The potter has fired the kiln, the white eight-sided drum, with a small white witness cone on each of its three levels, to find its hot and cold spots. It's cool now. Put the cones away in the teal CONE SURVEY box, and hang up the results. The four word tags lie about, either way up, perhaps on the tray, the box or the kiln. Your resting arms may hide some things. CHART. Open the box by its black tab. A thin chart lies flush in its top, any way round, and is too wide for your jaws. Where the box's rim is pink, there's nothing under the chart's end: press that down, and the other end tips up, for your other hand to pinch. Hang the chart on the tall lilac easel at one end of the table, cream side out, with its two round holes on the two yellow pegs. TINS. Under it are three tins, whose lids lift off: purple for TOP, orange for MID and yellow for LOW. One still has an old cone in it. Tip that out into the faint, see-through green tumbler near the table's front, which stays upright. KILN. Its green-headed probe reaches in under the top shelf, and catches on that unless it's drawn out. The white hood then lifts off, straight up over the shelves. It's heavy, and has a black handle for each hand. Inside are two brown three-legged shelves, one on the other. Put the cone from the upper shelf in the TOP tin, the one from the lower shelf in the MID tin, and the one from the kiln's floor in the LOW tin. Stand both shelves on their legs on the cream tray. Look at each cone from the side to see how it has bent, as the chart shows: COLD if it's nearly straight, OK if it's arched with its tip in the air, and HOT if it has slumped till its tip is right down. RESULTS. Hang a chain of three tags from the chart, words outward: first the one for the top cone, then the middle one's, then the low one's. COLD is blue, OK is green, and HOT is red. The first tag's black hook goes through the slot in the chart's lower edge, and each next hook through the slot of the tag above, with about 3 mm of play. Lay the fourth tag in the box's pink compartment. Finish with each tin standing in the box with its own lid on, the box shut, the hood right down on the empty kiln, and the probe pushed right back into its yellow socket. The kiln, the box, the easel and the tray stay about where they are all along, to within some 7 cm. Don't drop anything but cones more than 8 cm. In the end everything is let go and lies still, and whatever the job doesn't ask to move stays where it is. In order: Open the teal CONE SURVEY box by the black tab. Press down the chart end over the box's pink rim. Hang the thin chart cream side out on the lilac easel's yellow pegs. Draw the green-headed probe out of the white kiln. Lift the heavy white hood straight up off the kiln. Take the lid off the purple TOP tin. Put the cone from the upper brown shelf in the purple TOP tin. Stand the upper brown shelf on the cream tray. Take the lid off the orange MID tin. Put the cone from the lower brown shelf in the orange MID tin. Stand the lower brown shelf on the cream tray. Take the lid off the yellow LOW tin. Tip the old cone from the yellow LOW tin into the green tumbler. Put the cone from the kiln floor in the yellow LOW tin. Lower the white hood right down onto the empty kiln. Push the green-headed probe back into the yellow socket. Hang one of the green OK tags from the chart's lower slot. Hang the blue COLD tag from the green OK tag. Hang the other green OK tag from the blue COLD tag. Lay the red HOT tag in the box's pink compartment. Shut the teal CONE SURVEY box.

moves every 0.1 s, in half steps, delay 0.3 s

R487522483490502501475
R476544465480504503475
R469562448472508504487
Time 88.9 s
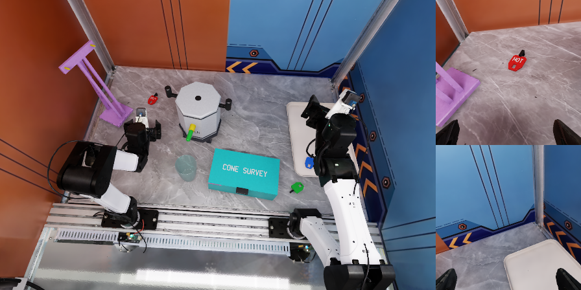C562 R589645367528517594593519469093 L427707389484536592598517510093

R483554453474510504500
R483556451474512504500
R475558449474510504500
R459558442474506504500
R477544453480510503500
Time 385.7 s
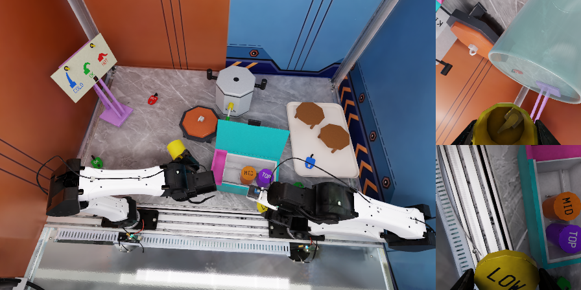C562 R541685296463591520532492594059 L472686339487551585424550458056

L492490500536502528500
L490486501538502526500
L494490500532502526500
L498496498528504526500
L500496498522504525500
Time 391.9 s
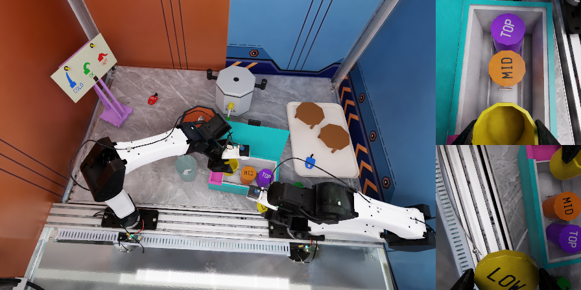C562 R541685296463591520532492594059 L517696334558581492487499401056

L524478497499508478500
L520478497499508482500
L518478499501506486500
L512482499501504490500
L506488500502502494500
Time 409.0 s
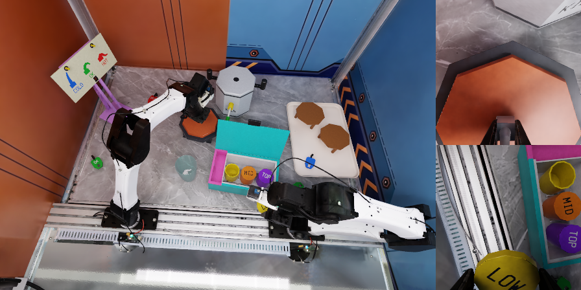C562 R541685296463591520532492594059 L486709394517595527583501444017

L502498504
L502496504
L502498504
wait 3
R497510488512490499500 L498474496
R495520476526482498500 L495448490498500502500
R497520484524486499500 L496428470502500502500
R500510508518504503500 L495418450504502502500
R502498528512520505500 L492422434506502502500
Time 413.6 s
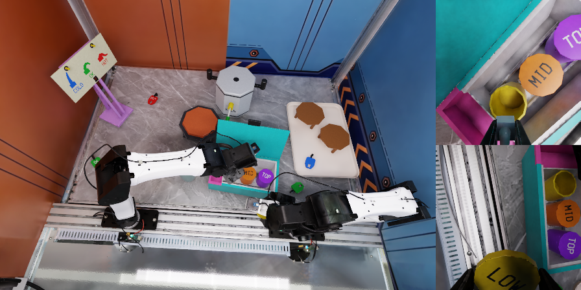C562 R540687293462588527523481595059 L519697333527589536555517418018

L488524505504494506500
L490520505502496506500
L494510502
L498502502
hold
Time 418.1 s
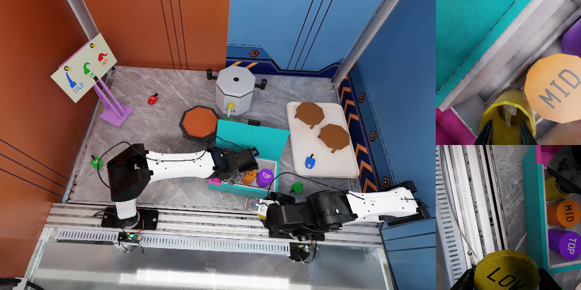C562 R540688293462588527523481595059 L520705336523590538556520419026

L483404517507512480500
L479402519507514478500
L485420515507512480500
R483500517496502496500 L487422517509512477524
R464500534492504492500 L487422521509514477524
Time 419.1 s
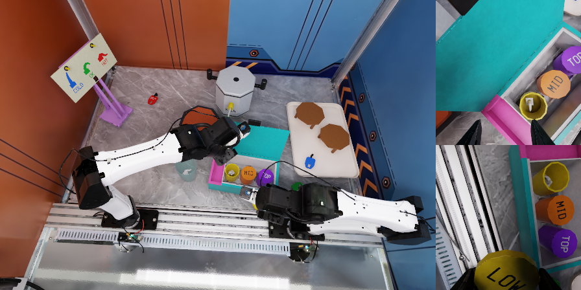C562 R536689301472592527531482593059 L512677345544580541553513417049

R464496540490506495500 L500418534516516467500
R466498538490504497500 L504424540518518465500
R469496544488506497500 L505430550518518463500
R465492558488512497500 L500428566522518459500
R470496542490506499500 L503440548518516467500
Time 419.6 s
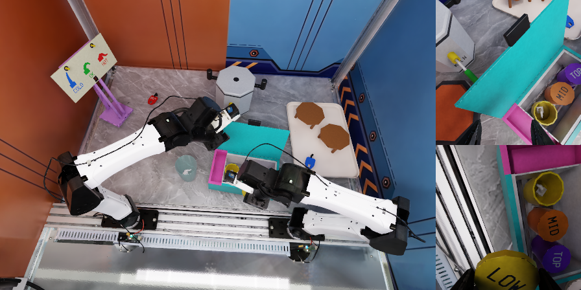C562 R529691310482596520536488593059 L509666354558570542551509414049

R474502536488506497500 L507448546520518467500
R478502537486508495500 L507454552520518467500
R475504550481512489500 L500458570522516463500
R484506535483508491500 L502466562518514469500
R486510533483508489500 L508478562518516471500
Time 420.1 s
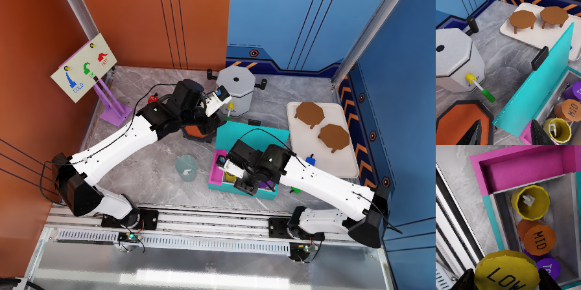C562 R524691321487598515543491590059 L506659365569558543549506413049

R486512535483508489500 L510484564518518471500
R479516549481512489500 L504486574520518469500
R486516537483508489500 L502486564520516473500
R497510512486504493500 L504488560520516471500
R504500492490500497500 L504486560520518469500
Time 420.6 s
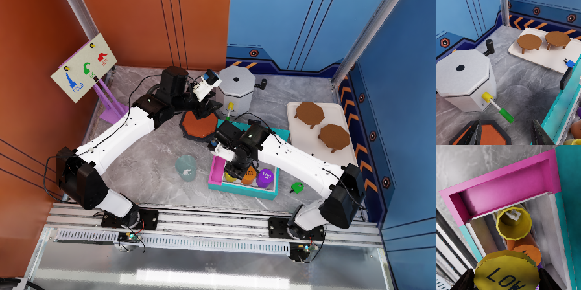C562 R519694333495600508550495586059 L502657381577544545549503413049

R505494486492500496500 L498490572520518467500
R505496488492500496500 L498492560516514473500
R505498490492500496500 L499486558518514471500
R507500488492500496500 L499472558520516469500
R507500486492500496500 L494468570524516465500
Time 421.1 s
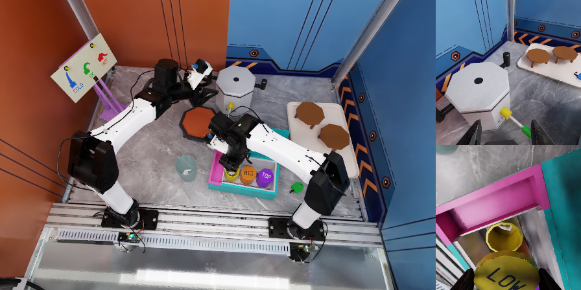C562 R517695337497600505552497585059 L499662398584531544546500411049

R507500486494500498500 L492466563522514471500
R505500488494500498500 L491470559522512473500
R505500490 L495468556522514473500
R504500492 L492474567522514471500
R502498494 L489482555519510477500
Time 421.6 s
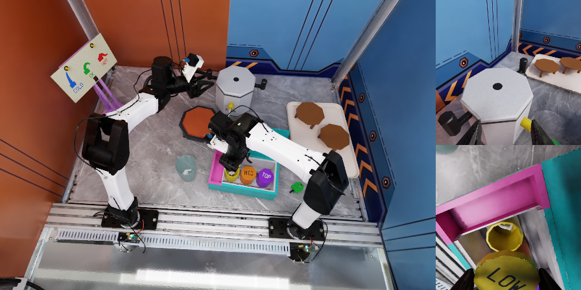C562 R517695336498600503553498585059 L496665412589517542543497410049

R502498498 L491494545517510479500
L498492534517510481500
L502488532519510483500
L498494528517508485500
L495492522515508487500
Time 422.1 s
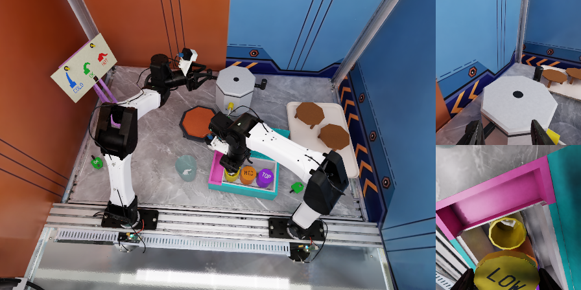C562 R518695335499600502553499585059 L494669424591506540541495409049

L497488518513506489500
L497488512514506491500
L498488508514506493500
L498490508512506493500
L497494510512504493500
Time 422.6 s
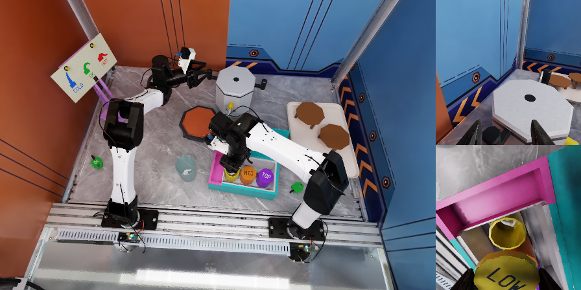C562 R518695335499600502553499585059 L494672430592500539539495408049

L497496510510504493500
L496496506510504493500
L498492502510504495500
L498488498510502495500
L500486496510502497500
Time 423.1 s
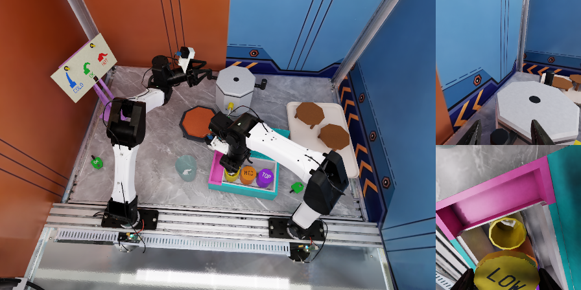C562 R518695335499600502553499585059 L493673433593497537537495407049

L498486496510502497500
L498488498510502497500
L500490498508502498500
L500494498
hold
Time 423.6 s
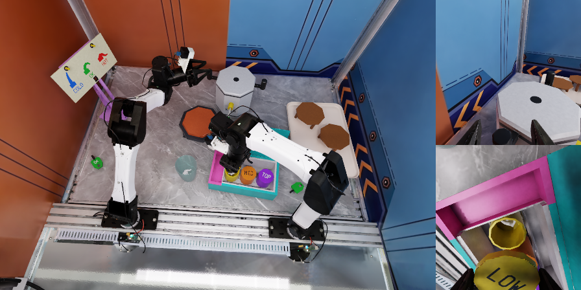C562 R518695335499600502553499585059 L493673432593495537537497407049

hold
hold
L498504502
L498504502
hold
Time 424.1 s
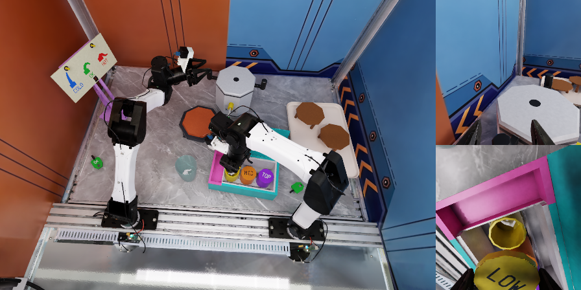C562 R518695335499600502553499585059 L493671432593493536536499407049

hold
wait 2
R494516504502500502500
R488534509504500504500
R490550509
R498560502
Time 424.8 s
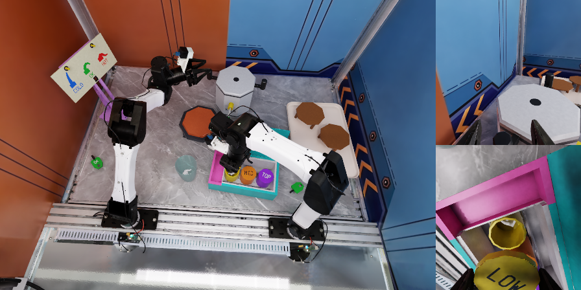C562 R517695336498600503553499585059 L493672432593493536536499407049

R500550500
R502544500
R502540498498500498500
R506542496
R508540494496500496500
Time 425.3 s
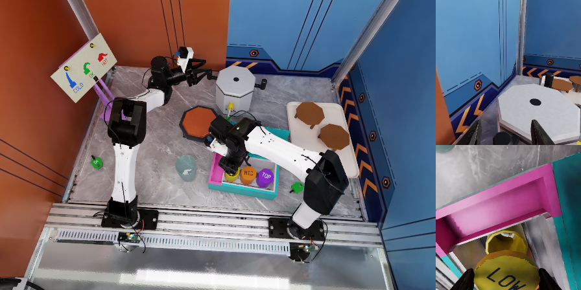C562 R516701337496600504553499585059 L493672432593493536536499407049

R510540493494500494500
R510540491494500494500
R510540491494500494500
R511540489494498492500
R509534489494498492500
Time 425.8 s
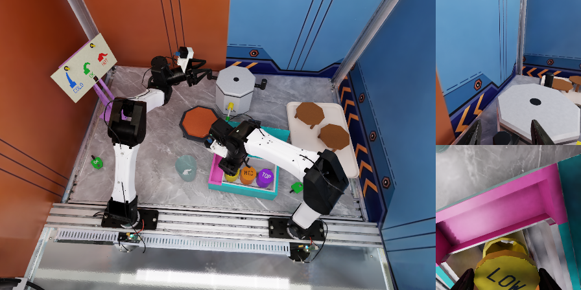C562 R517704337495600505553499585059 L493672432593494536536498407049

R510530491494498494500
R510530491494498494500
R509530489494498494500
R509530489494498492500
R508524492494498494500
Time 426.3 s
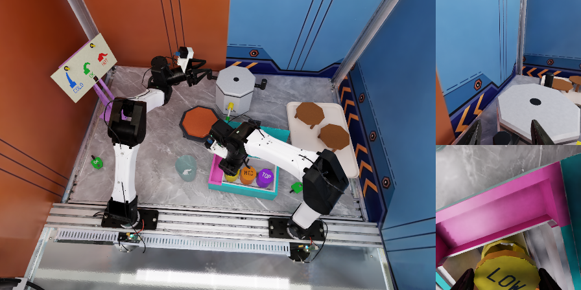C562 R517705337495600505553499585059 L493672432593494536536498407049

R504516494496500496500
R502508496
R500502498
hold
hold
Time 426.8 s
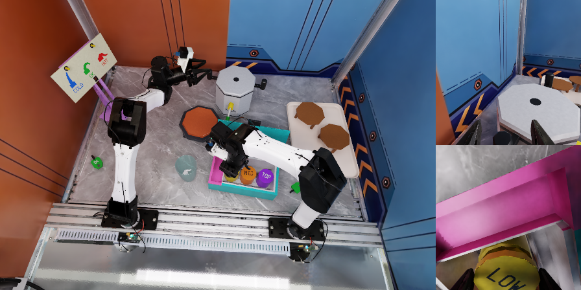C562 R518709336498600502552499585059 L493672432593494536536498407049

R498504498
R498508500
R498510498
R500512498
R500512496
R500512498
R498508498
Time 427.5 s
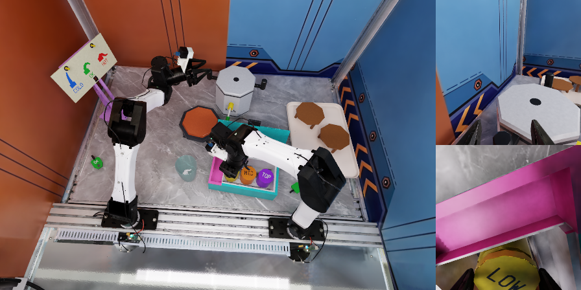C562 R518710336498600502552499585059 L493672432593494536536498407049

R500506498
R498506498
R500506498
R500506500
R500504500
R500504500
R500504500
R500504500
R500504500
R500504500
R500504500
R500504500
R500504500500500500519
R500504500500500500519
R500500500500500500511
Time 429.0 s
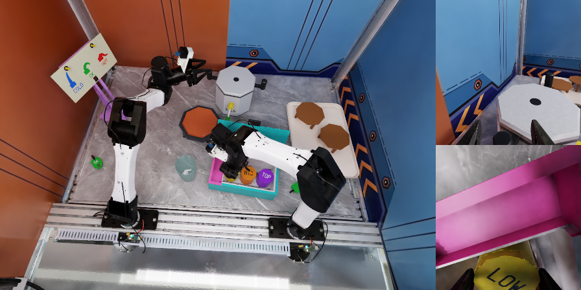C562 R518711335498600502552500585059 L493672432593494536536498407049

R498494502
R498494502
R500494502
R498494502
R498494500
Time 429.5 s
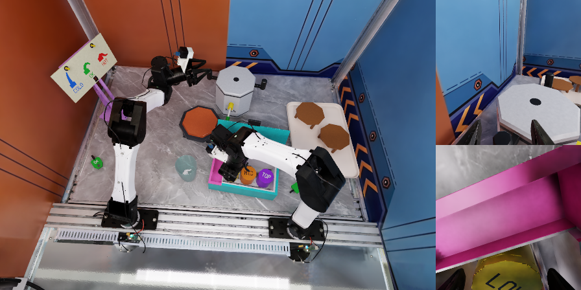C562 R518712335498600502552500585076 L493672432593494536536498407049

R498494500
R498494502
R498494502
R498494502
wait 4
R504470496498500498500
R510440491496500496500
R502410506508506504500
R501394516519510511500
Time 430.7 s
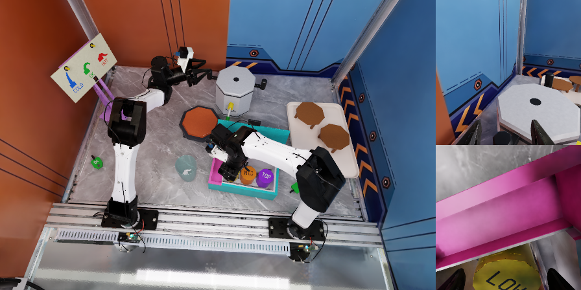C562 R518710335498600501552500585076 L493672432593494536536498407049

R501380524531514518500
R502370532537516522500
R498372542541518524495
R497378552544518525495
R496386564546520527494
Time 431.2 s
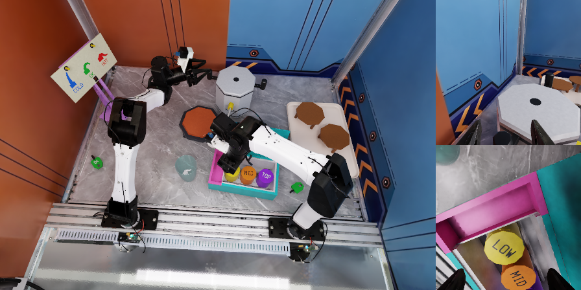C562 R516691339489599513556495582076 L493672432593494536536498407049

R496388574546520529494
R500392598548524533494
R501394616550526537494
R507414622546528533494
R509426620542526530494
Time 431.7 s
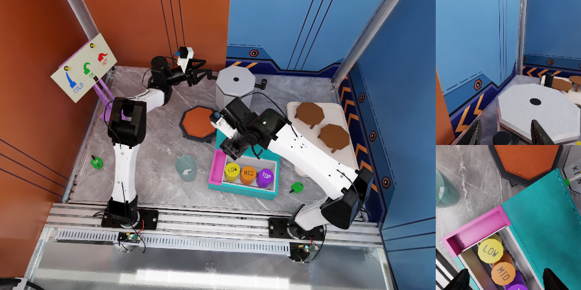C562 R515671348476590537566487574066 L493672432593494536536498407049

R509432614540524528494
R503444590533518522494
R509460592531520520494
R518470597529522520494
R528478609527526520500
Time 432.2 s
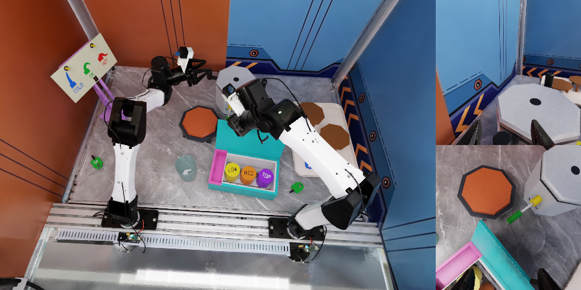C562 R519662366472578556578485561056 L493672432593494536536498407049

R523488591523522517500
R523498585521522515500
R529500584521522517500
R542502596523526517500
R535498584521522515500
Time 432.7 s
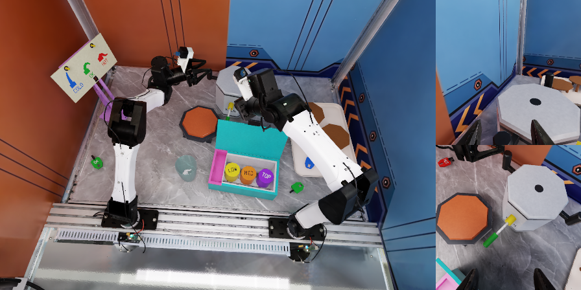C562 R525660381474570567587486548051 L493672432593494536536498407049

R533498582521522517500
R535496584523522517500
R546498593525524519500
R539498580523520515500
R537502578523520515500
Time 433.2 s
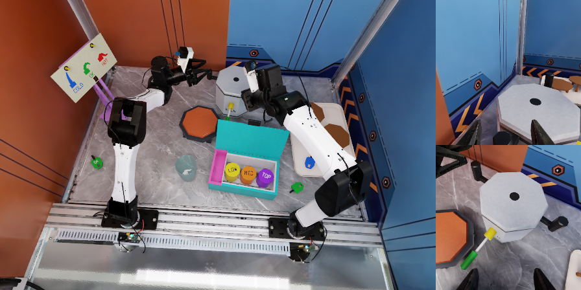C562 R534663394480564574594490534051 L493672432593494536536498407049

R539502578525520517500
R547506585527522516500
R542504574523520515500
R532506564521516513500
R523502553521514511500
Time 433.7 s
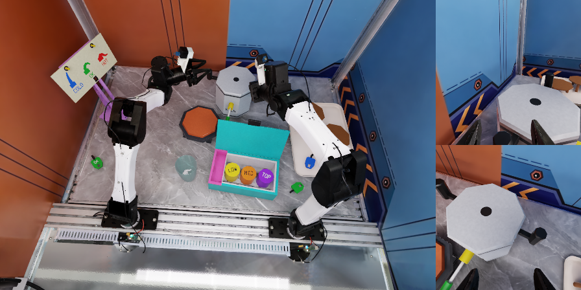C562 R542667405486559580597493522051 L493672432593494536536498407049

R523504549519514509500
R525508543517514509500
R524506539514512507500
R522502535514512505500
R520498531514510505500
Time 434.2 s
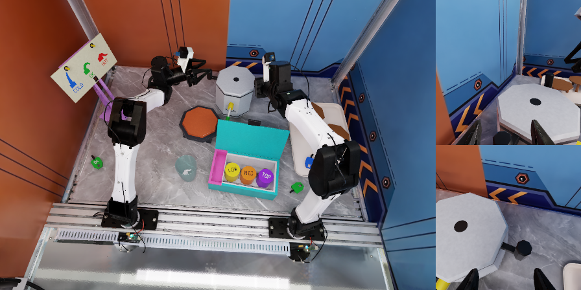C562 R547671413489556582599497515051 L493672432593494536536498407049

R518498531514510505500
R520498529516510505500
R520498529514510503500
R518498525514510503500
R515494523514508503500
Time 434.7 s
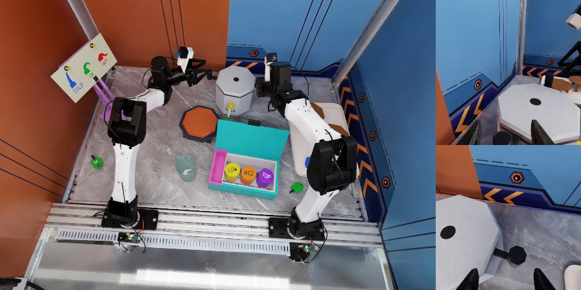C562 R549674416491555583599499511051 L493672432593494536536498407049

R513490519514508503500
R513490517512508501500
R513492515512506501500
R513492515512506501500
R511492513510506501500
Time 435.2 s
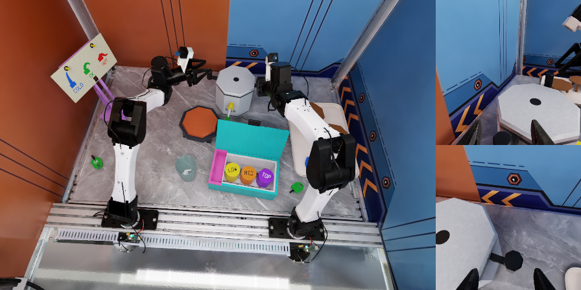C562 R550675418492554584599499510051 L493672432593494536536498407049

R507488514510504501500
R501488510508502502500
R500490506
hold
hold
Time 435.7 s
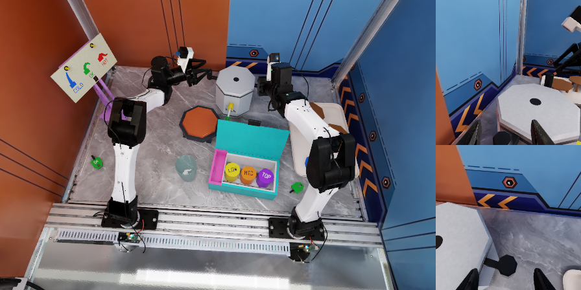C562 R552674419494550586600499507051 L493672432593494536536498407049

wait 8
R499516510500500500500 L502512506
R497530520502500500500 L505524514502498500500
R497530520 L505524514
R499528516 L511538511
R499516514 L512542507
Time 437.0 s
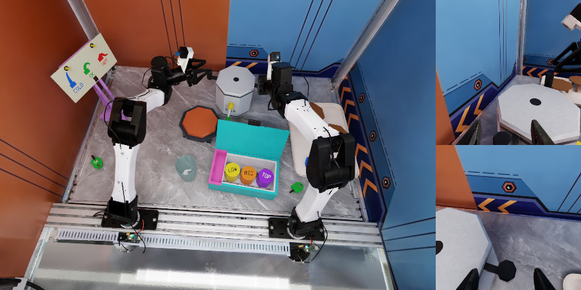C562 R552675421494549587600500507051 L493671433593493536536499407049

R499508514506500502500 L512538507
R499508514 L512532507
R499510510 L512526507
R496512508 L512522507
R496512508 L510522507
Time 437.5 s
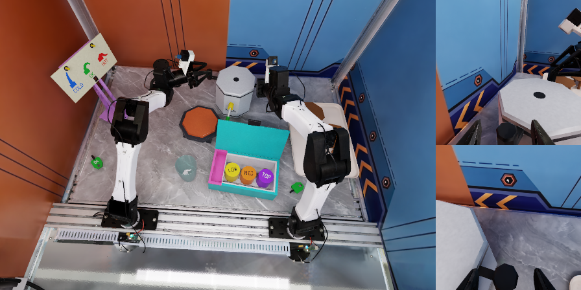C562 R552682423494550586600499507051 L494678434593494536536498407049

R497512510502500500500 L510526507500498500500
R496508508 L510526507
R498502506 L508520506
R498494506 L506514506
R498490506 L504510504
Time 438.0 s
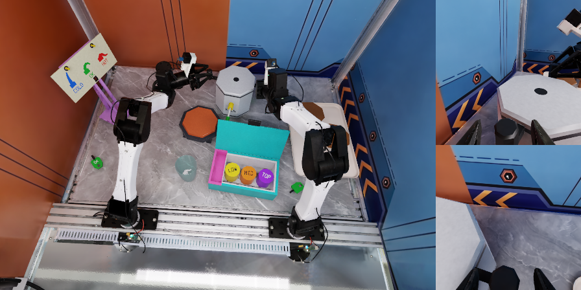C562 R552686423495551586600499507051 L496681435593494536536498407049

R498492506 L504510504
R498492504 L504512504
R498492504 L504510504
R498494504 L502508502
R498496502
hold
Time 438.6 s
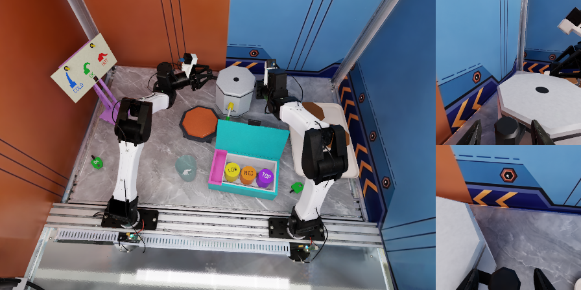C562 R552685424494550586600499507051 L496682435593494536536497407049

hold
R498498500500500500460 L500498500502500500460
R498498500500500500460 L500498500500500500460
R498498500500500500468 L500500500500500500468
R502498500500500500477 L498500502498500500477
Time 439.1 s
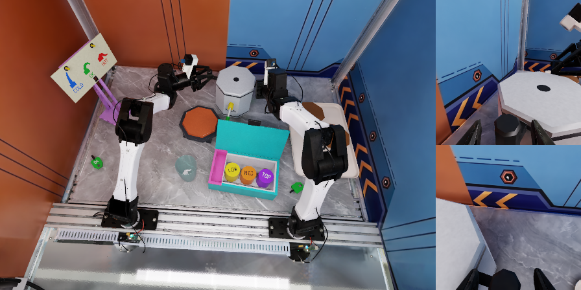C562 R552685424494550587600500507032 L496683435593494537537498407032

R502498502500500500477 L498500502498500500477
R502498500500500500477 L498500502498500500477
R500498500
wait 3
R502496500 L500496500
R502494498 L500494500
R502486498498500498490 L500486500
R502478498 L500478500
R500470498 L500470500
R500462500 L500460498
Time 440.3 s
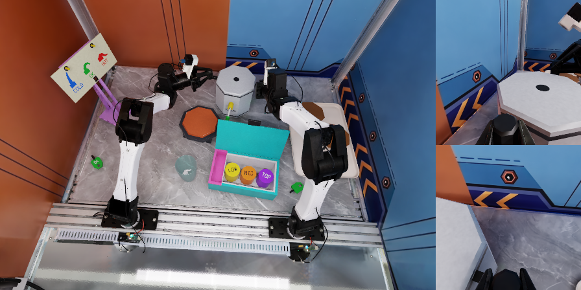C562 R551685424494550587600500507024 L497682435593494536536499407023

R500458500502500500490 L500458498
R498454502 L498454496
R498458502508498502490 L498454496
R496458502508498502490 L498456496506498500490
R496458504510498501490 L498456494506498500490
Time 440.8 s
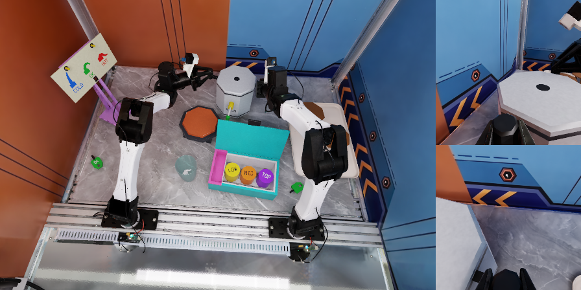C562 R552684424495553585600500506024 L497682435593495535535496407023

R496458504510498501490 L496456494506498500490
R496458504510498501490 L496456496506498500490
R496458504510498501490 L496456494506498500490
R496460504510498499490 L498456494506498498490
R496460504510498499490 L498458494508498498490
R498460504510498499490 L498460496508498498490
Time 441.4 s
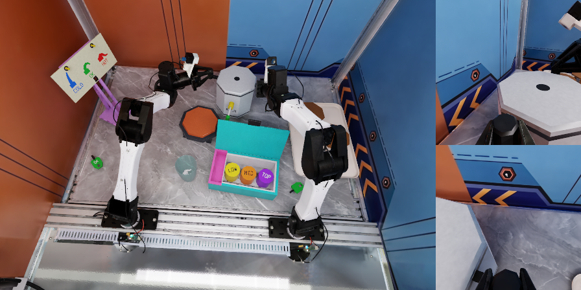C562 R552684423495553584600500505024 L497682435593496536535495407023

R498462504510498499490 L498462496508498496490
R498466504510498499490 L498466496508498496490
R498472502508498498490 L498474496508500496490
R500482502506500500490 L498484498
R500490504 L500492498
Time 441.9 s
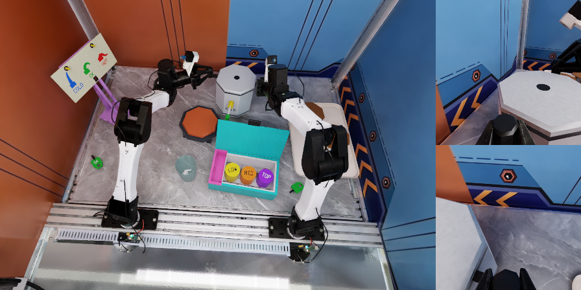C562 R552681424494553585600500506024 L497679435593497536536497407023

R500496504 L500496500
hold
hold
hold
hold
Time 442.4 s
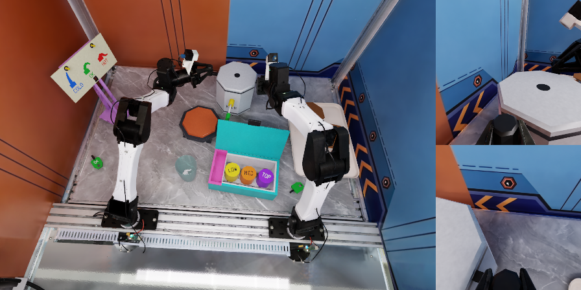C562 R552679424495550586600499507024 L497677435593495537537499407023

R500504500
R500504500
R500504500
R502504500
R502504500
R502500498 L500498500496500500490
R500496496496500500490 L502492500
R502484494 L502480500
R502472494494500500490 L500468500494500500490
R502456492494500500490 L500448500494500502490
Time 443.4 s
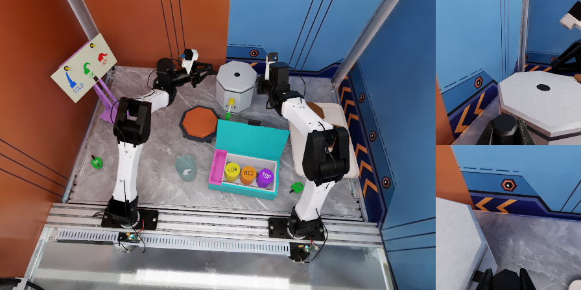C562 R552679424494550587600499507024 L497676435593494537537499407023

R500440492 L500428500
R500420492496498502490 L498406500
R499408490 L498394498498500504490
R497404488 L496388494
R495406486498500502490 L493390490500500504490
